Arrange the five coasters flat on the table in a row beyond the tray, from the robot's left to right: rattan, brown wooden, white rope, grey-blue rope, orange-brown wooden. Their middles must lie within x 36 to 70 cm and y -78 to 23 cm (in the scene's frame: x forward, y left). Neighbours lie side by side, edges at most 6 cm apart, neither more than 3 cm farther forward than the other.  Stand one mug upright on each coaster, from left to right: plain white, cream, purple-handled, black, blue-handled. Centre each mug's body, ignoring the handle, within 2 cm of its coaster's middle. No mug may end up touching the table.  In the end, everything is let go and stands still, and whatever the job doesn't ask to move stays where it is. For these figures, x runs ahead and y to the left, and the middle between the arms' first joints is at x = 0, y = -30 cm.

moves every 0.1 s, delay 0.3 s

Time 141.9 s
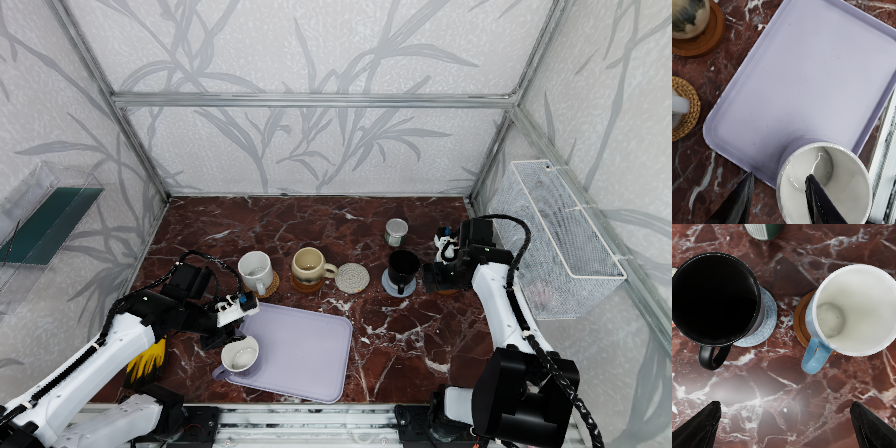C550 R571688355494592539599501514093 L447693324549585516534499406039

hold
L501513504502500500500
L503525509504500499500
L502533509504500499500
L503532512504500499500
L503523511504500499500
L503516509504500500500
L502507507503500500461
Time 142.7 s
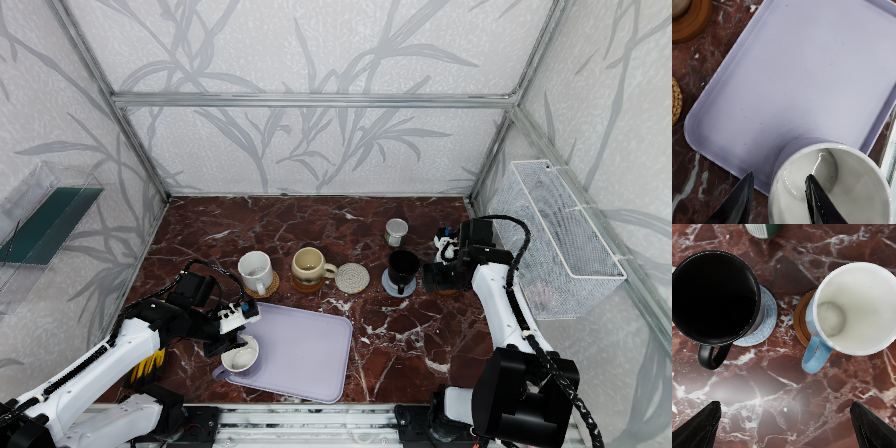C550 R571688355494592539599501514093 L446705323549586515534497406039

L501503505502500500461
L500501505501500500483
L500501503501500500488
L503489504501501500488
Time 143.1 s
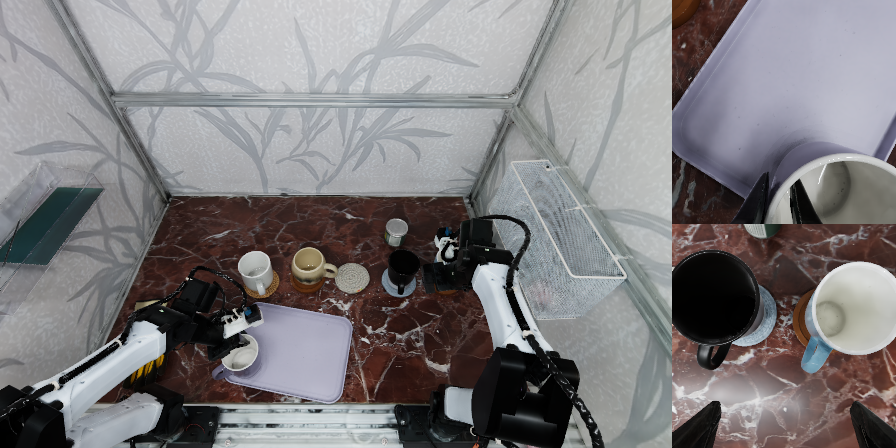C550 R571688355494592539599501513093 L446707324549586516534498406012

L505477504500501501488
L506472506501500500490
L509468510503500498490
L508476510503500498490
L506483507502500498490
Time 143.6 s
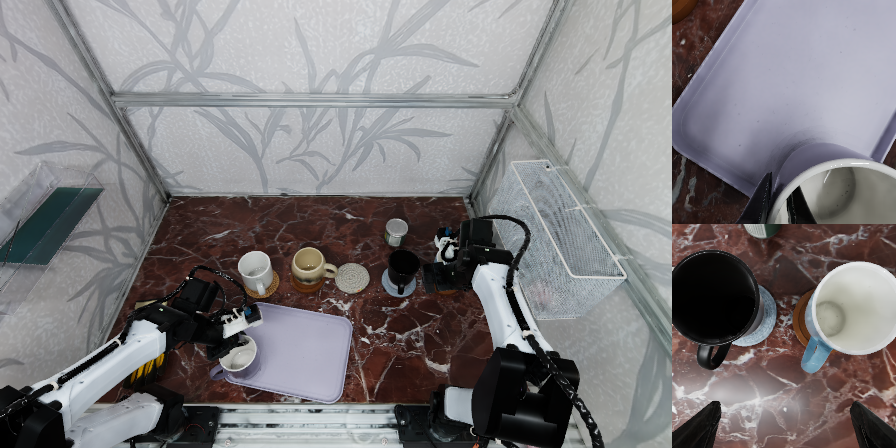C550 R571688355494592539599501513093 L446704324547587515534498406013

L505487507502500498490
L505488507503499498490
L506487509503500497490
L506487509504500497490
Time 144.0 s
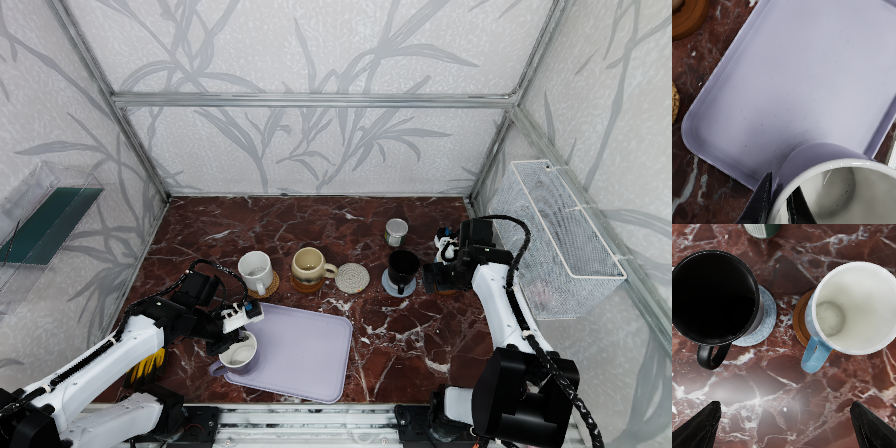C550 R571688355494592539599501513093 L447702324547587514534497406013

L506488508504500497490
L505492506503500498490
L504495503
L503496503
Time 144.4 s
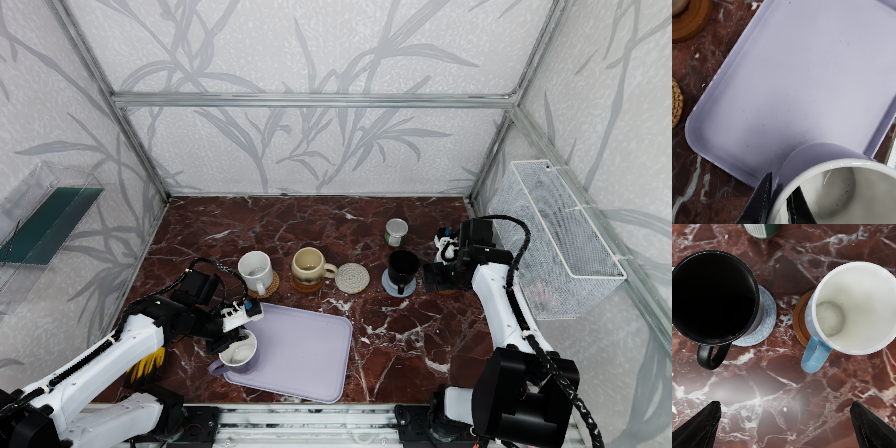C550 R571688355494592539599501513093 L447700325548587516534498406013

L502497503
L501498502
hold
hold
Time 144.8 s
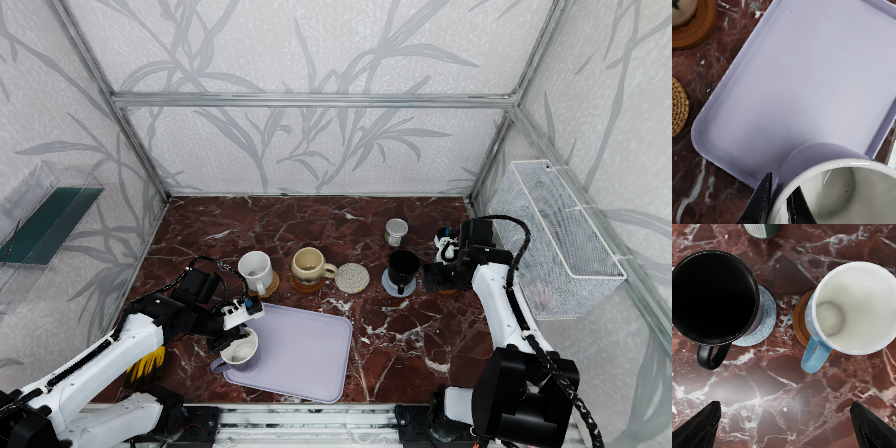C550 R571688355494592539599501513093 L448700326548586516534499406013

hold
hold
hold
L512501509501499500490
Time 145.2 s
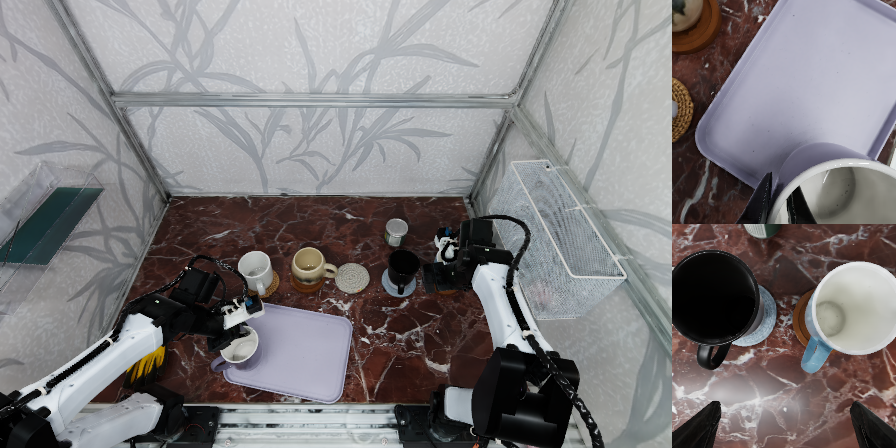C550 R571688355494592539599501513093 L448699326549586517534500406013

L524501518502498501490
L535501523502497501490
L538501526502495501490
L538500526503493501490
L538500524502492501490
L537501523502492501490
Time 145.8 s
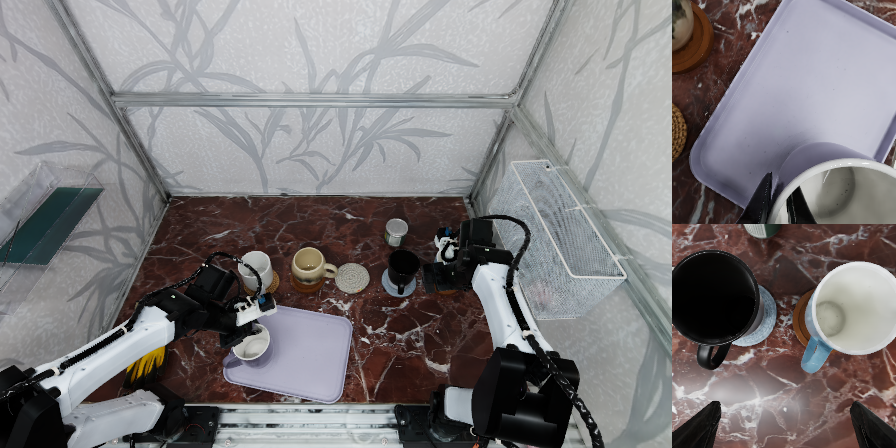C550 R571688355494592539599501513093 L458700329549586515531499405012

L537501523502491501490
L536502524502492501490
L537502523502492501490
L537501524502492501490
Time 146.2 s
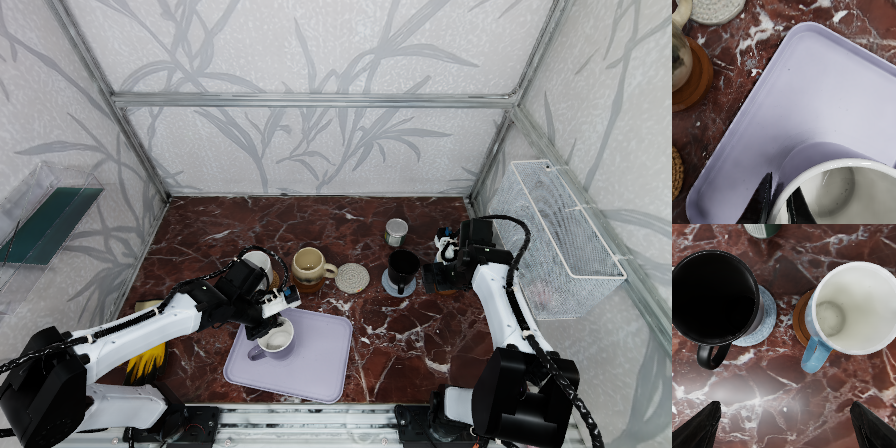C550 R571688355494592539599501513093 L473700334548586516534498406012

L537501523502493501490
L536502524503493502490
L536503525503493502490
L534504524502493502490
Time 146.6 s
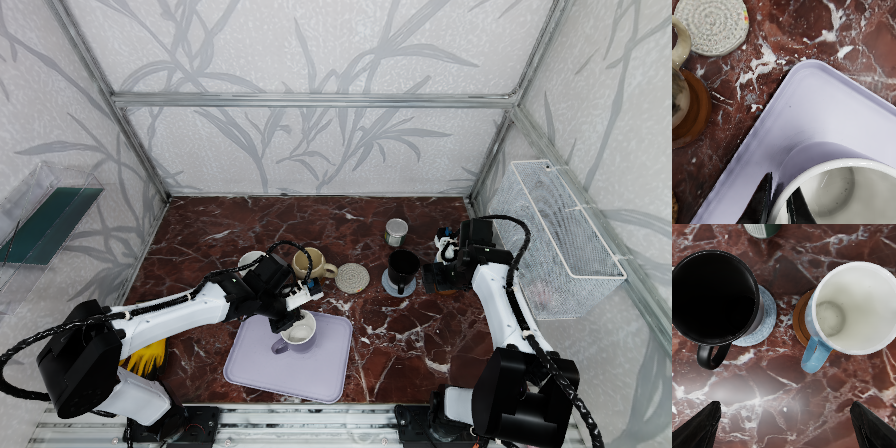C550 R571688355494592539599501513093 L486700338548586517537498407012

L532504524501493503490
L530505526501494503490
L529506526501494504490
L527508527501494504490
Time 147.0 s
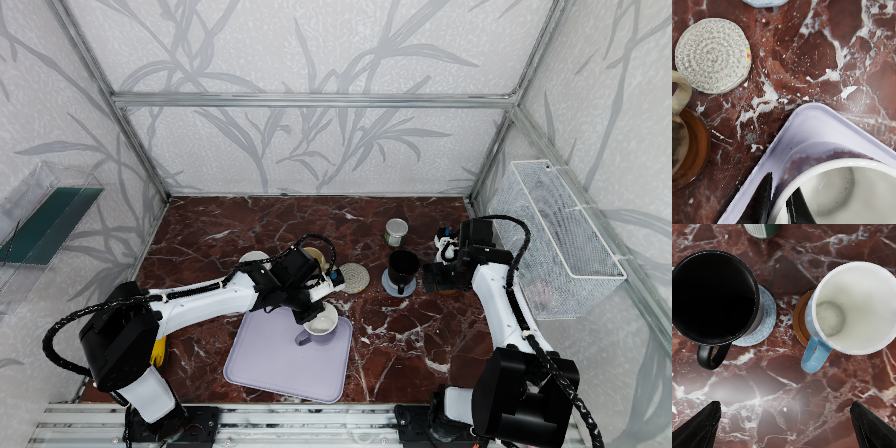C550 R571688355494592539599501513093 L497700344547586518540498408012

L524509527500495505490
L519509532500494505490
L515509537500494505490
L510509541500494505490
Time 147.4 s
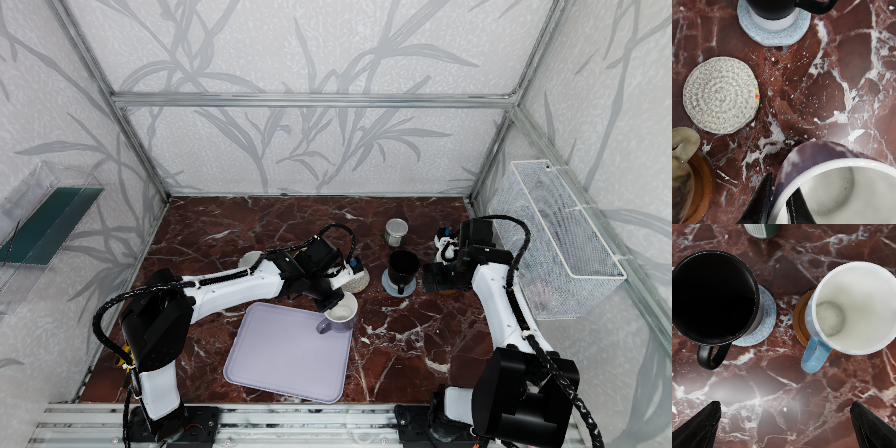C550 R571688355494592539599501513093 L508699352547586520543498410012

L506510543500494505490
L499511545499494504490
L495511544498495504490
L491511542498497504490
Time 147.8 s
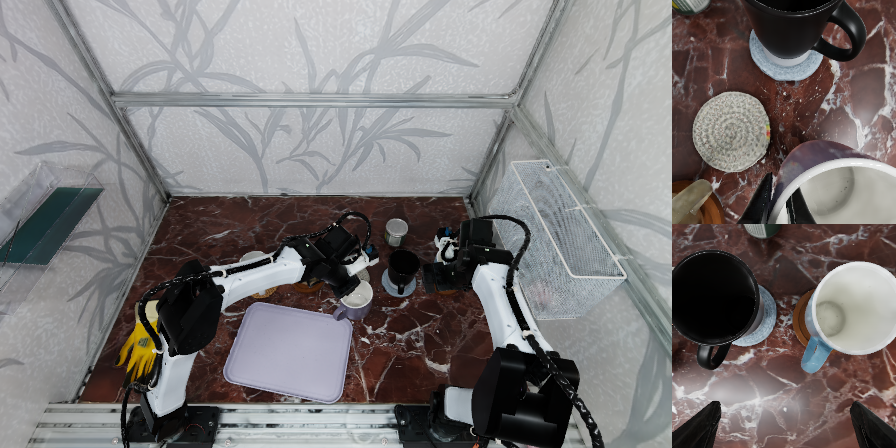C550 R571688355494592539599501513093 L517699362547586521545497411012

L490510539498498504490
L489511525498500504490
L489514520498500504490
L489517517498500503490
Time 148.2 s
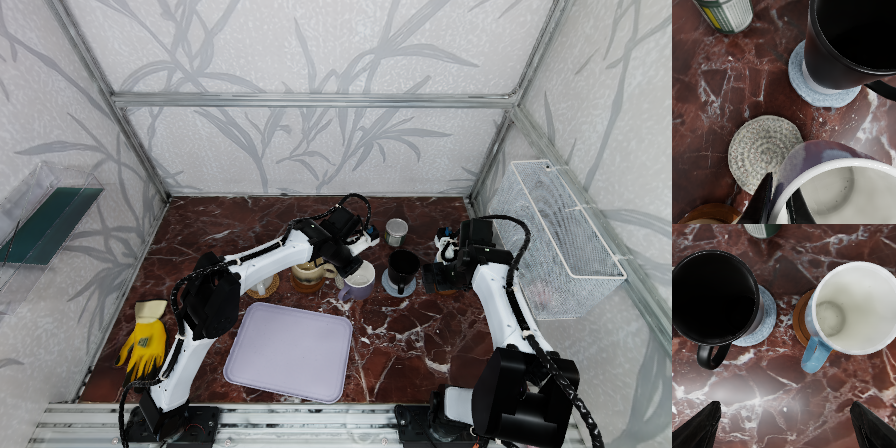C550 R571688355494592539599501513093 L517699378546586524550497414012

L491517519
L492516518
L492517515501500502490
L494518510
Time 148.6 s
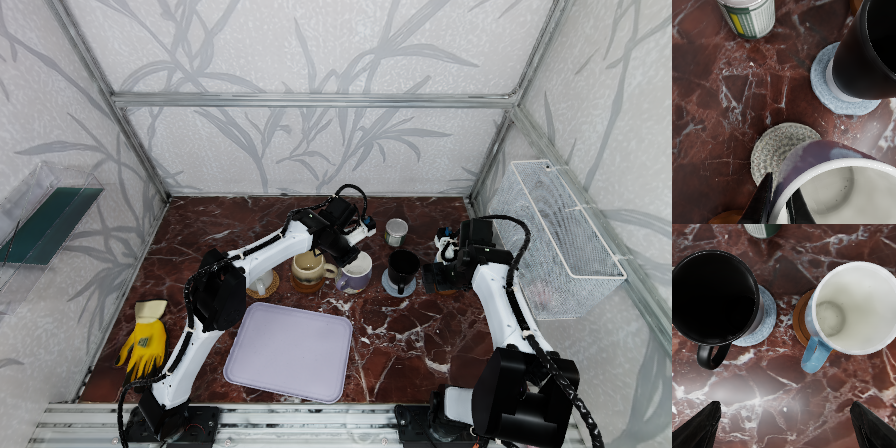C550 R571688355494592539599501513093 L516700383545586523551496414012

L496519507
L497522507
L496522506501500502490
L497519504
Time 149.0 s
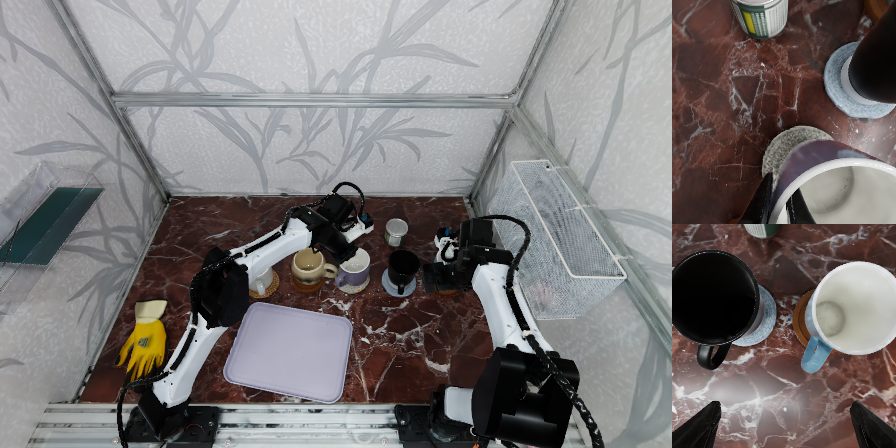C550 R571688355494592539599501513093 L515701386546586523551497414012

L497514501502500502490
L498511502502500502490
L497510502502499502490
L496506504502499502490
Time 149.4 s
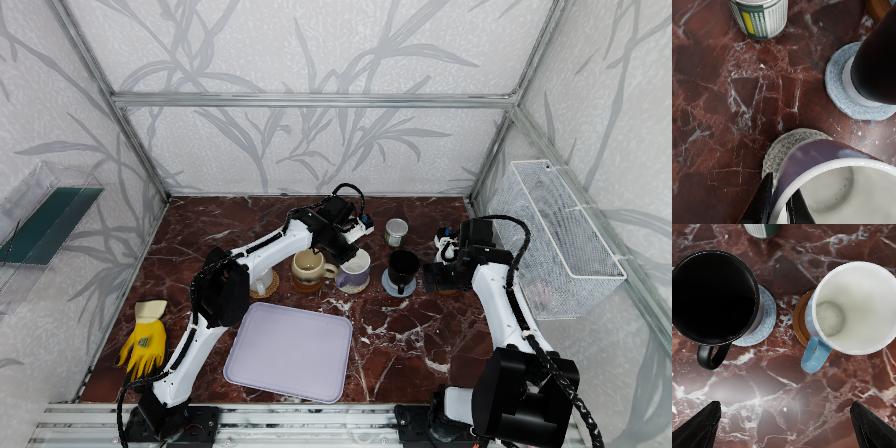C550 R571688355494592539599501513093 L515703386546586524550497414011

L496505505502499502490
L496505504502499502490
L496505504502499502490
L496505504502499502490
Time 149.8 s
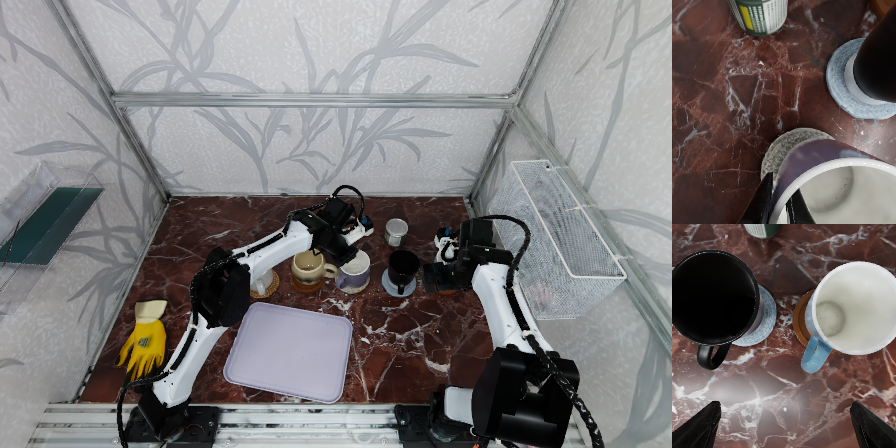C550 R571688355494592539599501513093 L515704386546586523550497414011

L496504503
L497502503
L499501502
hold
hold
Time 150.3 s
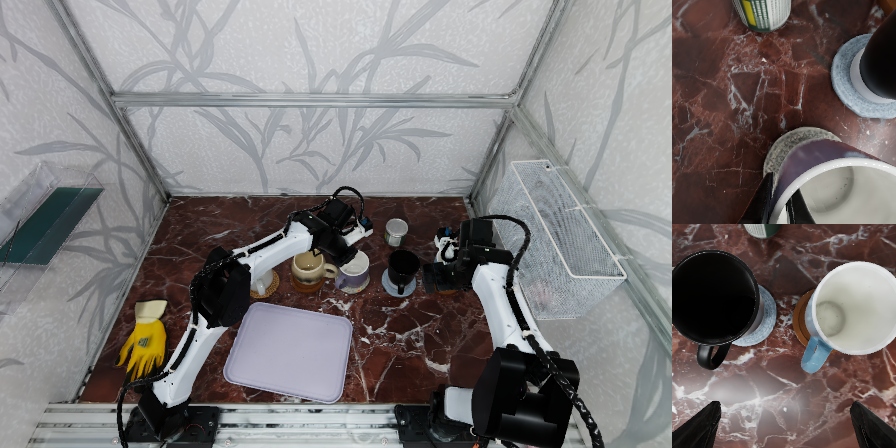C550 R571688355494592539599501513093 L514705386544586525551498414011

hold
hold
L499501500500500500521
L500501500500500500521
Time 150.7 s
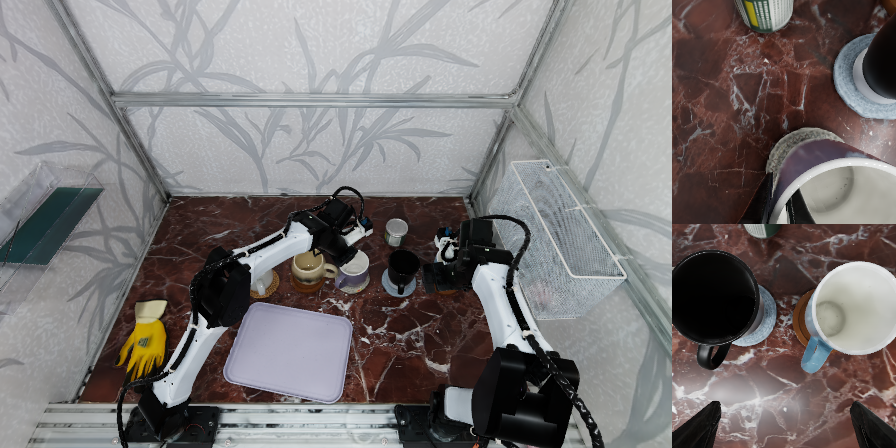C550 R571688355494592539599501513093 L514705387544586525551499414011

L500501499500500500517
L497503496
L496504496
L496503496
L497502497
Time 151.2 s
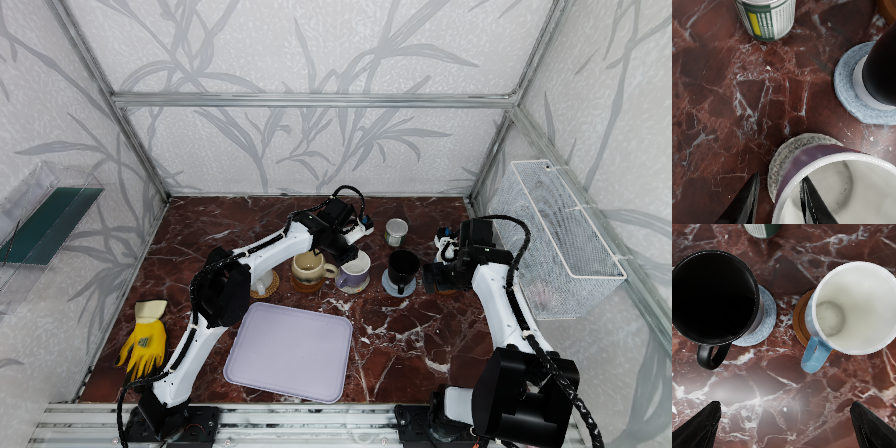C550 R571688355494592539599501513093 L515705387545585527551500414031

L497501497
L498486497
L499471498
L494456498
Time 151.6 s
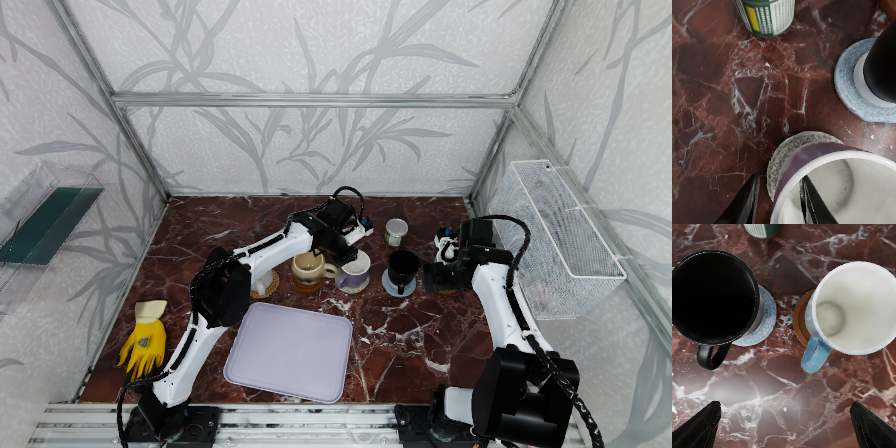C550 R571688355494592539599501513093 L515706387544586526551499414031

L490448498501499500500
L476464490499498501540
L466478487499498502540
L457489486498497502540
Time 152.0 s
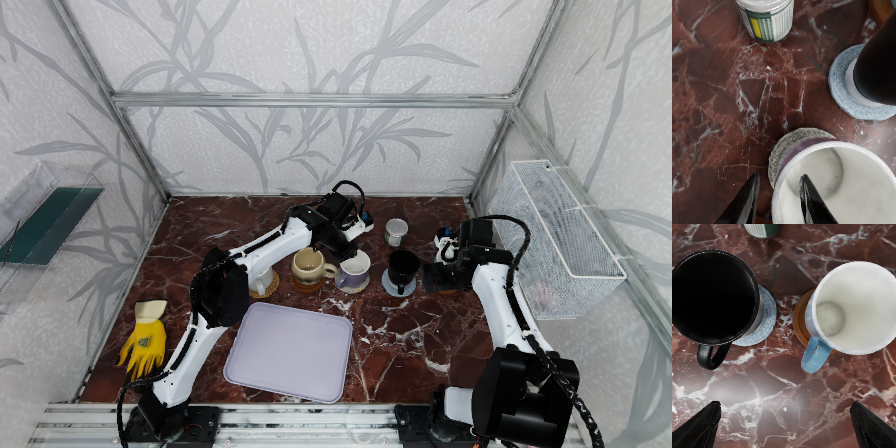C550 R571688355494592539599501513093 L514695386544586526551499414040

L457495490499496501523
L462496493501496500513
L465495493502497499500
L467493493503498499500
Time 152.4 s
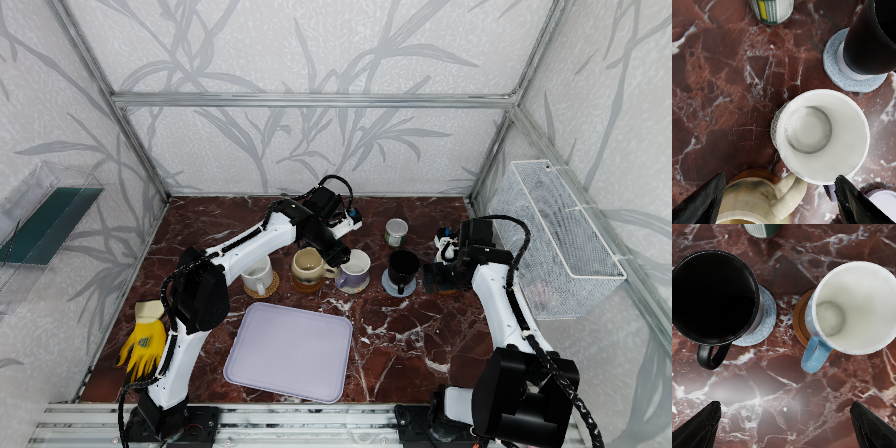C550 R571688355494592539599501513093 L499692379540589523554498416091

L466491493503498498500
L465492494503497498500
L465493493502497499500
L465494492
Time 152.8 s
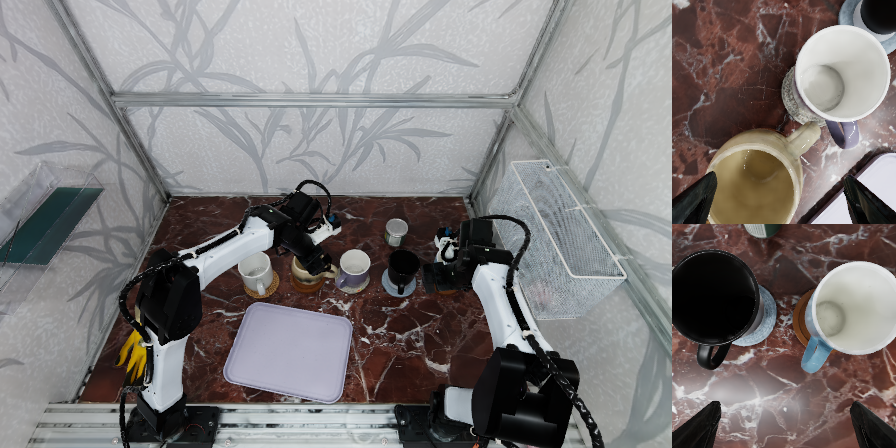C550 R571688355494592539599501513093 L488691375537590524557498418092

L465495491501498499500
L464497490501498499500
L465497490501498500500
L465497490500498500500
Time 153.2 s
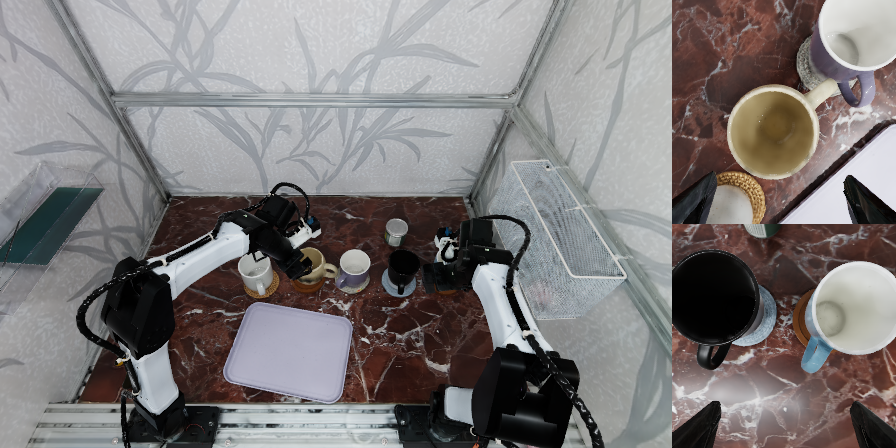C550 R571688355494592539599501513093 L473690370535590526561499421092

L465497490
L463498488499498500500
L462500485
L462501484498499501500
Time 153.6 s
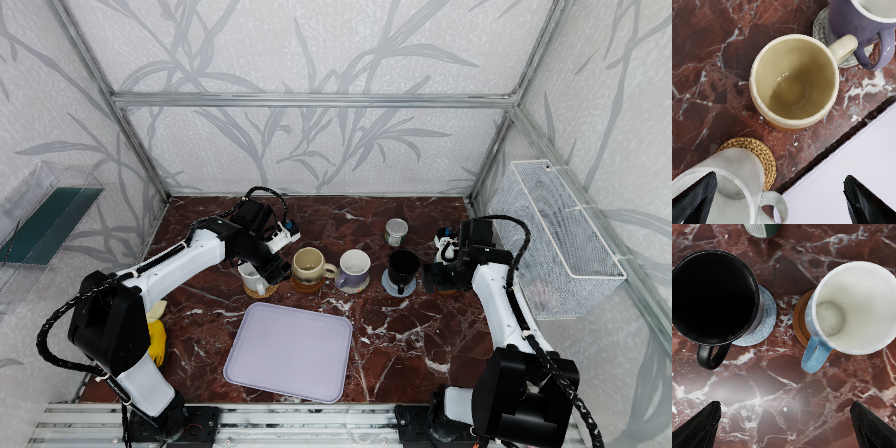C550 R571688355494592539599501513093 L460688367534590528564500424092

L463501483498499501500
L463502483497499501500
L463502482497499501500
L464502483497500501500
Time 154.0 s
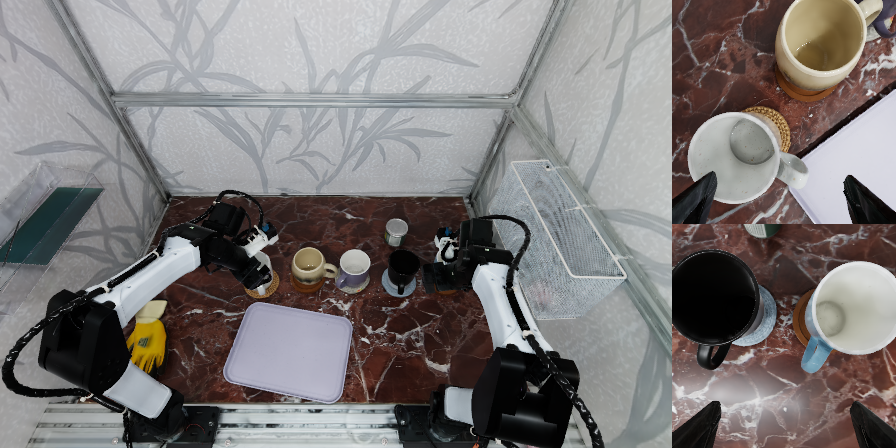C550 R571688355494592539599501513093 L448688363532590530567500426092

L468503484497500501500
L476503486497501500500
L482503488496502500500
L486503489496502500500
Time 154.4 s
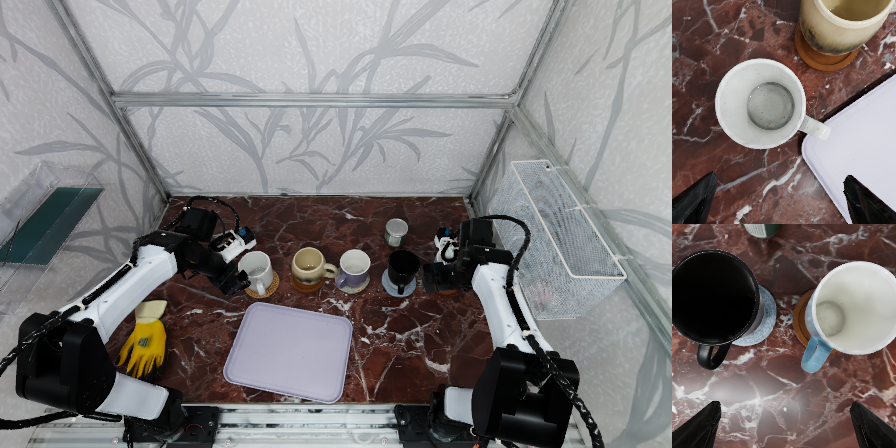C550 R571688355494592539599501513093 L435687359529591530570501429092

L487503490497501500500
L489503491497501499500
L492503492
L493503493497501499500
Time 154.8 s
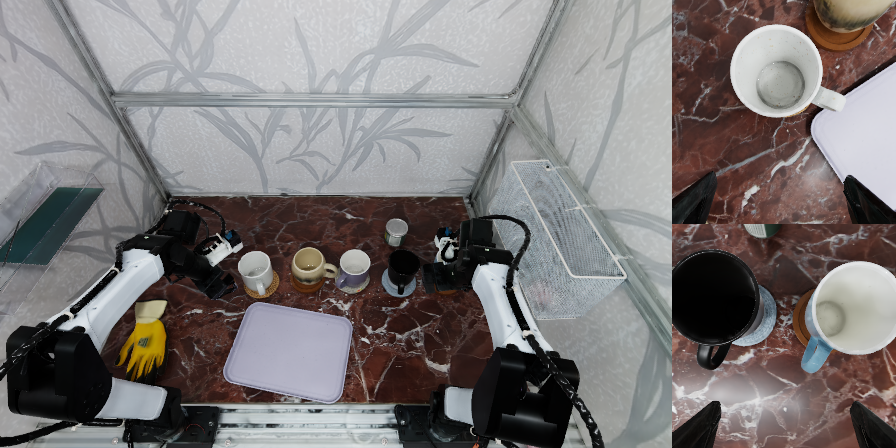C550 R571688355494592539599501513093 L429687356527592530571501429092

L494503493497501499500
L494503493
L494502494
L497503495
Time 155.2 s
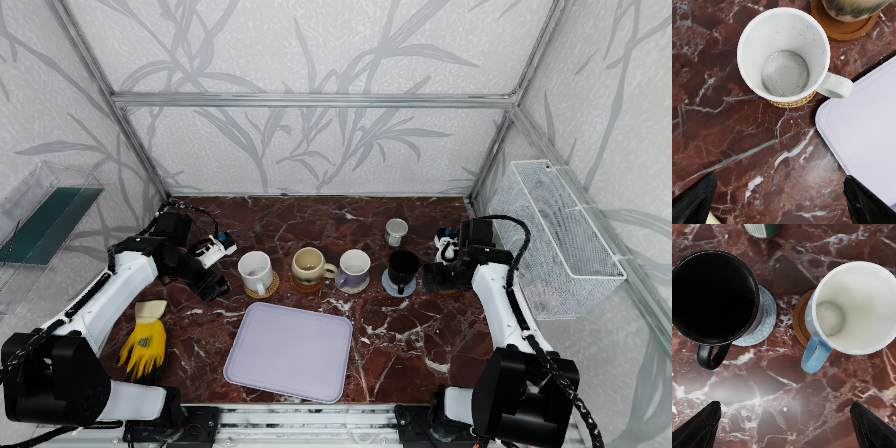C550 R571688355494592539599501513093 L426687355527592529571501430092

L499503496
L501503496
L501503496
L501503497
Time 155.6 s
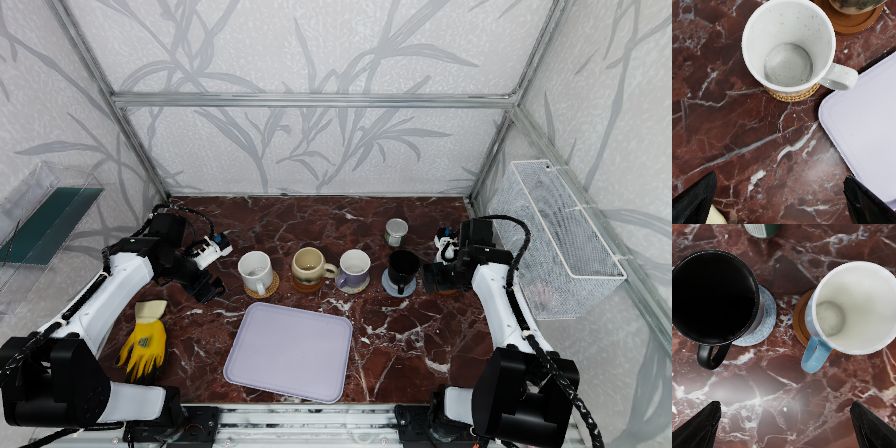C550 R571688355494592539599501513093 L424687354527592529571502430092

L501502497
L501502498
L501502498
L501502499
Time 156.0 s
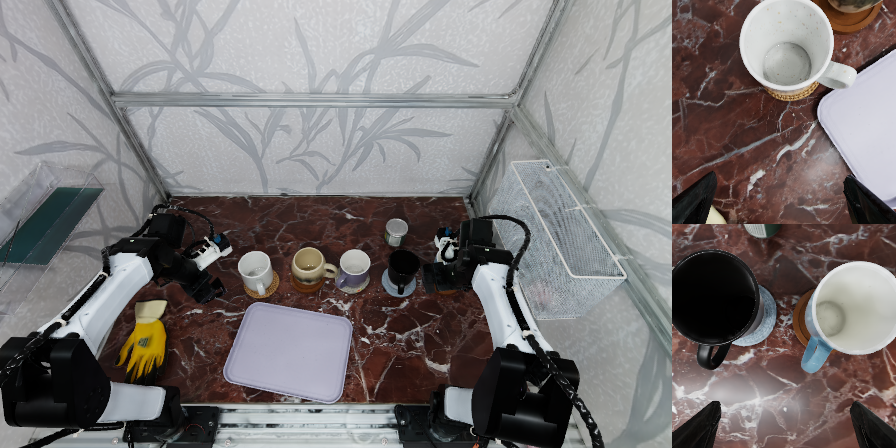C550 R571688355494592539599501513093 L424687354528592528571500429092

L501502500
hold
L500502501
L500502501
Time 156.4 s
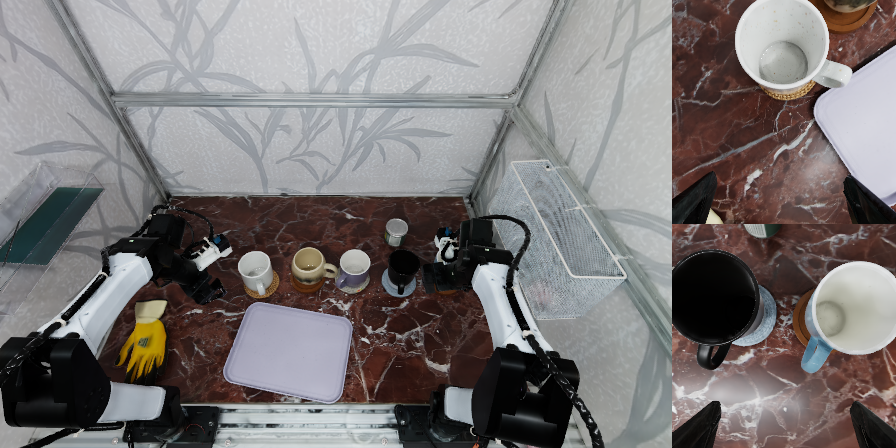C550 R571688355494592539599501513093 L424687353529592527570499429092

hold
hold
hold
hold
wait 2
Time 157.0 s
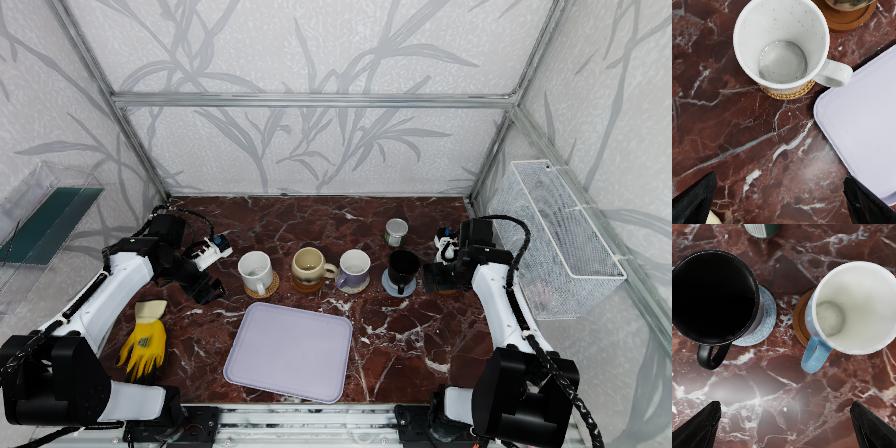C550 R571688355494592539599501513093 L424688353529592527570499429092

hold
hold
hold
hold
